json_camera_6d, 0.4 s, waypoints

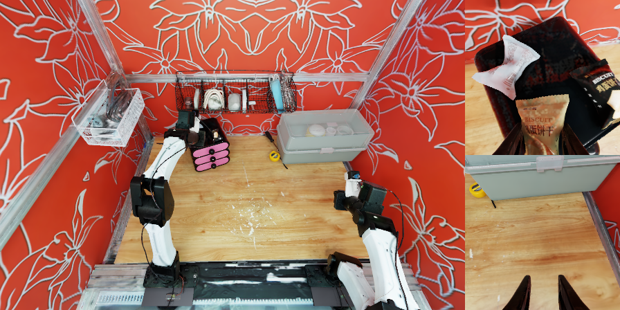R 436 156 794, 9 -17 98, 99 7 -8, 31. L -162 -82 925, 10 -8 99, 99 11 -9, 38. Camera 874, -1 -64 -77
{"right": {"position": [0.436, 0.156, 0.794], "rotation": [0.056, -0.982, -0.180, 0.995, 0.070, -0.075], "gripper": 0.031}, "left": {"position": [-0.162, -0.082, 0.925], "rotation": [0.104, -0.991, -0.089, 0.989, 0.112, -0.092], "gripper": 0.038}}

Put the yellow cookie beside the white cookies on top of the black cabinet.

{"right": {"position": [0.436, 0.157, 0.794], "rotation": [0.056, -0.982, -0.180, 0.995, 0.070, -0.075], "gripper": 0.030}, "left": {"position": [-0.158, -0.084, 0.935], "rotation": [0.107, -0.989, -0.101, 0.988, 0.117, -0.103], "gripper": 0.037}}
